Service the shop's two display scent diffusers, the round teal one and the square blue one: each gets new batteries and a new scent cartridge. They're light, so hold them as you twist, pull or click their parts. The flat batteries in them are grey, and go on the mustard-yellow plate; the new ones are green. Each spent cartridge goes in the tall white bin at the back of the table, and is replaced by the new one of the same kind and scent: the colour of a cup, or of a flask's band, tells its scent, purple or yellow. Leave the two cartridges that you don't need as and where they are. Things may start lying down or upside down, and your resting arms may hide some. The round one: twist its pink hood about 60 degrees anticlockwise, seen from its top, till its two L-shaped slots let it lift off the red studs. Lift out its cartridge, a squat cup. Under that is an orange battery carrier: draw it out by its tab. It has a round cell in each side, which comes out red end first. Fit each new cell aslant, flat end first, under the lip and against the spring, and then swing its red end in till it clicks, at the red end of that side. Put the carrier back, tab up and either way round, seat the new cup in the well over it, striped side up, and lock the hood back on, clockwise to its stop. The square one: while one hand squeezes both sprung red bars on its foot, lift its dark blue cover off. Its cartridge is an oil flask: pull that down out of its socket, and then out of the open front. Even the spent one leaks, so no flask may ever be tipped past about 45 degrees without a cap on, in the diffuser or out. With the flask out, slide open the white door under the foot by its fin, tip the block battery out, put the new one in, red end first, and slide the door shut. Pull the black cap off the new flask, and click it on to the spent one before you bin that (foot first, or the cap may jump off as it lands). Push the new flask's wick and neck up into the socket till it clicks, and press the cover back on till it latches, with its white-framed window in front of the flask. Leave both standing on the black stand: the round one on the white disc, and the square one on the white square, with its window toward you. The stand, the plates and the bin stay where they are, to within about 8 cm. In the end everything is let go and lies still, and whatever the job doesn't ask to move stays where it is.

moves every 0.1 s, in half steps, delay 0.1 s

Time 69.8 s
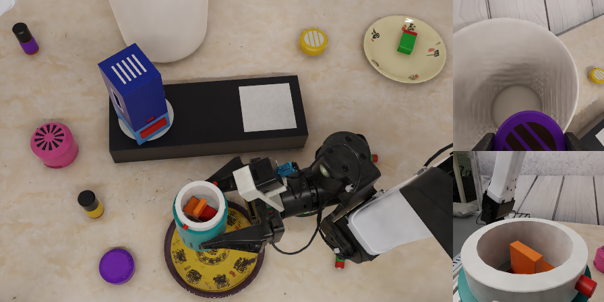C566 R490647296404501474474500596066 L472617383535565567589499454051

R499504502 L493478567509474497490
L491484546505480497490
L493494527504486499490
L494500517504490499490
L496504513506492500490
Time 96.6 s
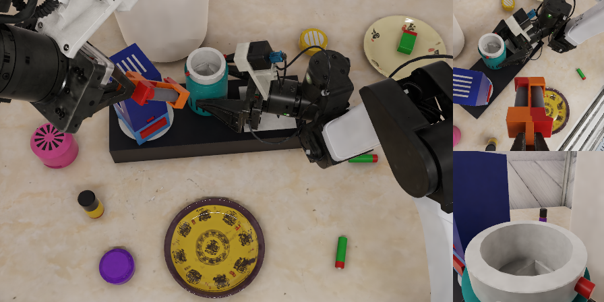C566 R491660356402501521521499598079 L475605317553579532569481430005

R501508498
R501508498
R501508498
R525510494
R545510490
R557506487
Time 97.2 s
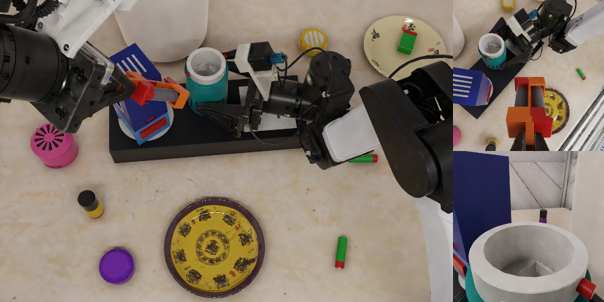C566 R492661355402501521521500598086 L475605317553579532569481430005

R546492494
R540476499508500502500
R533474494508498502500
R534474492508498502500
R533474494508498502500
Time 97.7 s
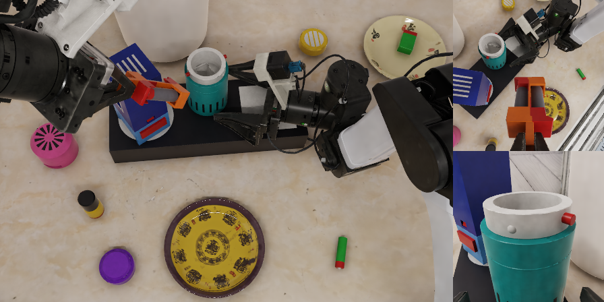C566 R498665353402503521521503598086 L475605317553579532569481430005

R531474495508498502500
R527474496508498502500
R527474494508498502500
R527474496506500502500
R522474497506500502500
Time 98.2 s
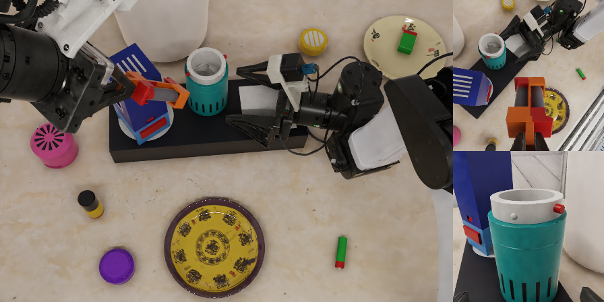C566 R503664352402503521521502598086 L475605317553579532569481430005

R515474499508500502500
R511476499508500502500
R511478499506500502500
R511480499
R511480499
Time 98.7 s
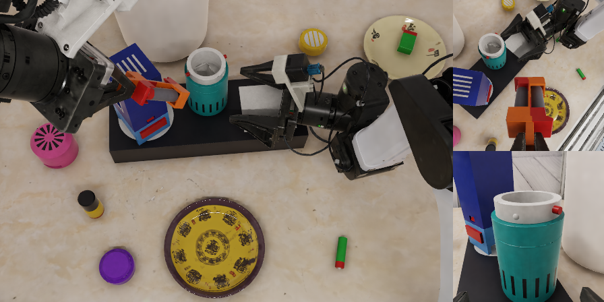C566 R504664352402502521521502598086 L475605317553579532569481430005

R508482501
R504486501
R502494501
hold
hold
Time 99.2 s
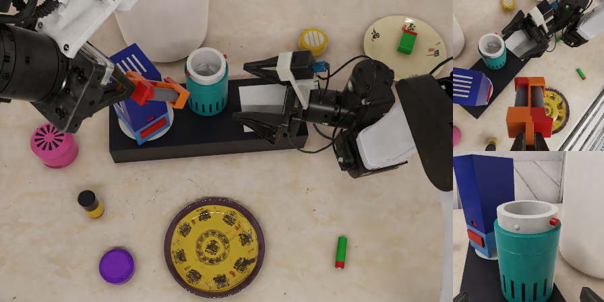C566 R506661352402501521521500598086 L475605317553579532569481430005

hold
R513486479492504499492 L474492502502494492496
R526470458484510499492 L448484504505490485496
R536456442477514499500 L427476503507486477496
R527462463482512498500 L449476496508494482496
R525468468473518498495 L477486494510496476496
R526476466463522496495 L494502498510494470496
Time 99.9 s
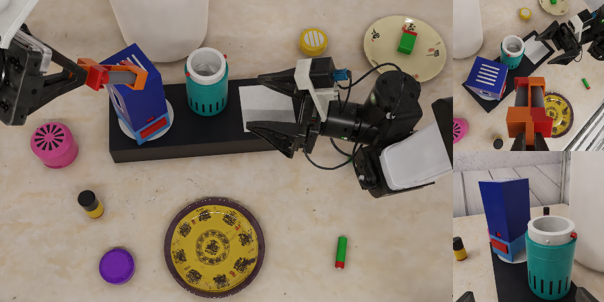C566 R510652342403502524524506597078 L463601319556573540575477438005

R523488470463520496500 L500510500507494473496
R520482477461524496500 L503504509511486466496
R518488483453526495500 L516498516516482459496
R516492476443530494500 L522510516515478454496
R513488475441530493500 L527508519518474451496
